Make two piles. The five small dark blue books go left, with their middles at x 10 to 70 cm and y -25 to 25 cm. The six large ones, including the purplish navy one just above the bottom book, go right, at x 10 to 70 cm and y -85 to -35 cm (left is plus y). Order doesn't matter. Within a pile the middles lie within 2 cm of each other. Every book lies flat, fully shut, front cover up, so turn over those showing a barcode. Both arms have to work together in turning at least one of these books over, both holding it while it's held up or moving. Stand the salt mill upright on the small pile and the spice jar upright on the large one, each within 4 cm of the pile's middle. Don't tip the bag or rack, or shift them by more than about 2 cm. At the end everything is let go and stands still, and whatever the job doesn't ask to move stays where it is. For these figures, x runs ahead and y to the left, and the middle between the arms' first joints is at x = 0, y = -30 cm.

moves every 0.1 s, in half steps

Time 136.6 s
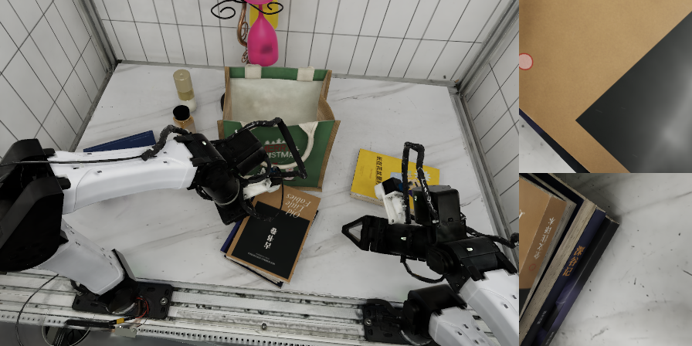C557 R555665324442569543579561509057 L497671337522597510541500409000

R442480395408526576500 L551496485501498494500
R455482418421524565500 L553496483499498494500
R467486441435522554500 L555496481497500494500
R458524476459514532500 L535494483496502496500
R444560501477506514500 L511492483494502501500
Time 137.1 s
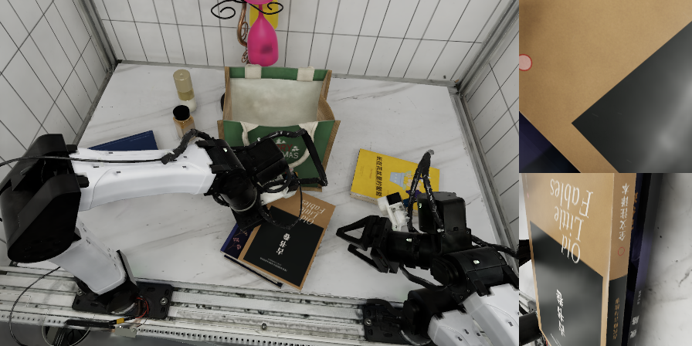C557 R548662318426559534554581478057 L504670334522597511541501409000

R442570497486498505500 L483464487492504503500
R456556502490500499500 L465438487488506503500
R471520515500502502500 L467408485486522495500
R476502520506502501500 L472388478483538489500
R487502511 L475364472484552479500
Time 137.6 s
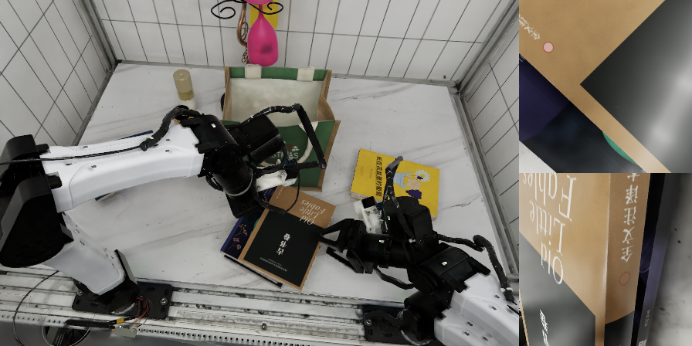C557 R539667320425557533553582479057 L503656335527596504533495406000

R494508499 L475352464484562475500
R501516490494496497500 L468346461489562471500
R501520484492496497500 L466342461495562466500
R502522482490494495500 L464358459499554468500
R502522482490494495500 L466374461501548470500
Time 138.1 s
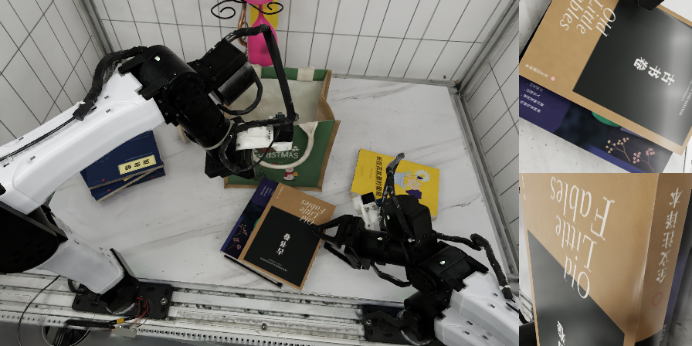C557 R539666322425555536552583481057 L502626335546589495501493400000

R502524480490494495500 L471400466506538475500
R502520482492494497500 L478418476508528479500
R503516484494494497500 L484452477505520488500
R501510486494496499500 L486474479501512492500
R499504492 L488490481498508496500
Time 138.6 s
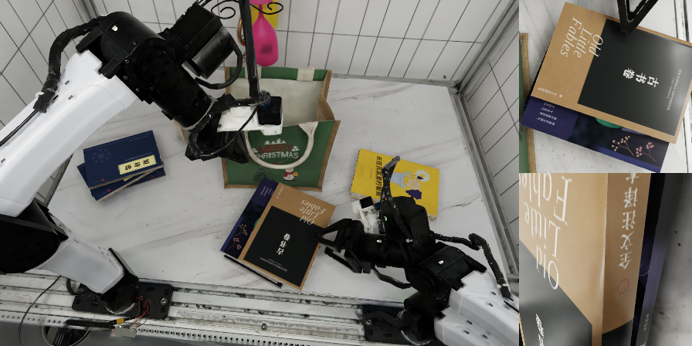C557 R539669320425558532554582478057 L500614334553585494489500401000

L491492485496506496500
L491492485497506494500
L493492487497504494500
L493492489497504494500
L495496490
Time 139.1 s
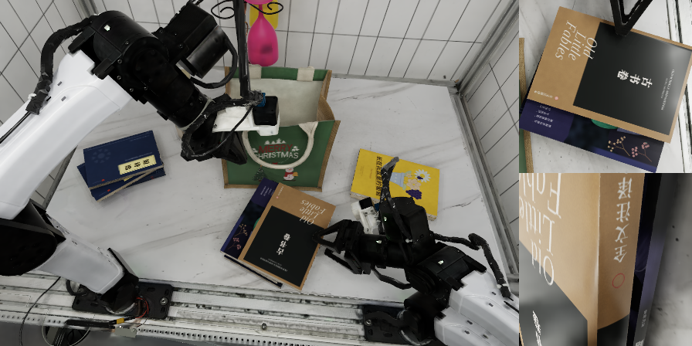C557 R539669319425558531554581478057 L499613333555583492487499401000

L497502494
L500506498
L500506500
L500504502
hold
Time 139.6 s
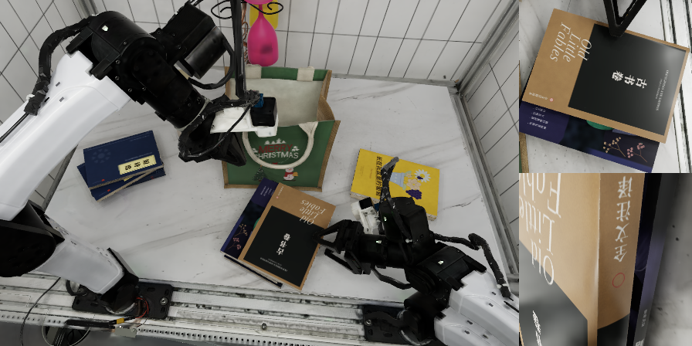C557 R539669319425558531554581478057 L499613332555583491486498401000

hold
R491494513504514502500
R480490526508526505500
R465480531513522507500
R460468542515516509500
R468474541510512505500
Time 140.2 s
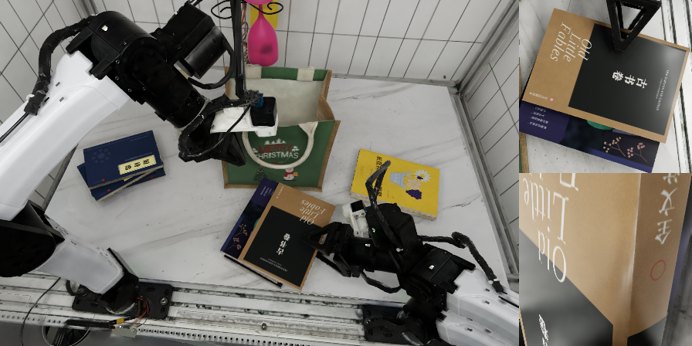C557 R533670319426558533553581476057 L499613332555583491486498401000

R475480534508508503500
R482472526506506503500
R488468519504504504500
R493456517505504510482
R499450512505504516482
